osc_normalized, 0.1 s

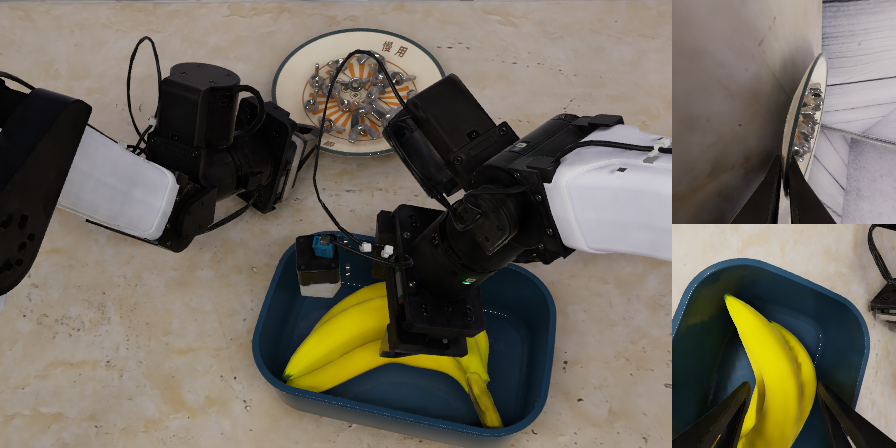R 270 -18 62, 9 43 -90, 99 9 15, 67. L 503 63 18, 68 -57 -46, 36 -29 89, 4. Camera -105 0 696, 59 4 -81, 2 -100 -3

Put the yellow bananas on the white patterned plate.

[-0.002, -0.001, -0.013, 0.000, 0.000, 0.000, -0.51, 0.000, 0.000, 0.000, 0.000, 0.000, 0.000, 1.00]
